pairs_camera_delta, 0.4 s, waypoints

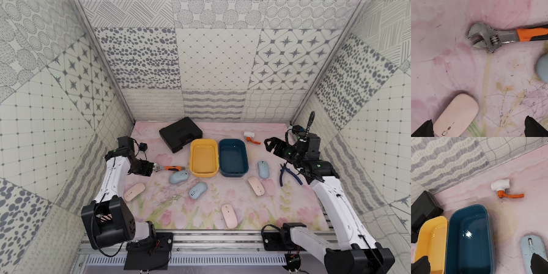R 315 37 760, -23 -28 93, 87 36 32, 93. L -313 166 829, 0 39 92, 99 14 -6, 84. Camera 883, 1 -63 -78

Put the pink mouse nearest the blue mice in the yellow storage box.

L: position x=-64 y=+81 z=+6 rotation rx=-8.3 ry=+21.2 rz=+28.2 grip=+1
